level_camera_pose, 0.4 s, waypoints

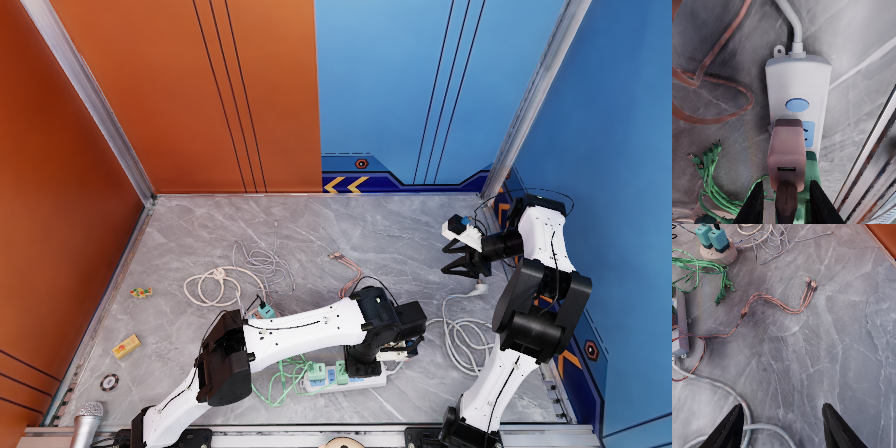R 262 690 480, -73 67 17, 24 2 97, 56. L 40 782 275, -11 99 6, 8 7 -99, 33. Camera 875, 0 76 65, 100 0 0
R566672370427567517524502597056 L510696319489599506508507401033

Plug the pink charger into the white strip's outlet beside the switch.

R566672370427567517524502597057 L513673321508599514510514401034
